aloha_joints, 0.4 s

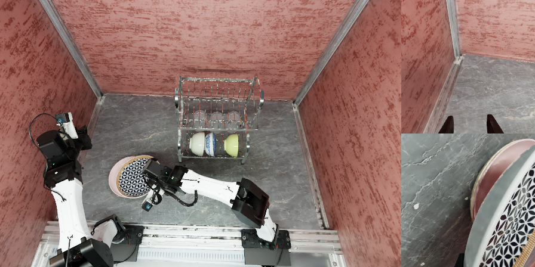R joints 67 116 92 -37 -1 -87, 189 161 104, 18 45 -87, 37 79 49, 5. L joints 29 60 55 -19 15 7, 328 435 295, 90 19 -39, 21 -98 0, 30. Camera -81 -11 991, 51 -1 -86, 3 -100 3
[0.510, 1.044, 0.961, -0.335, 0.268, 0.117, 0.32, 1.176, 2.031, 1.611, -0.639, -0.026, -1.516, 0.06]

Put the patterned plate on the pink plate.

[0.510, 1.044, 0.961, -0.335, 0.268, 0.117, 0.32, 1.164, 2.079, 1.630, -0.521, -0.020, -1.562, 0.00]
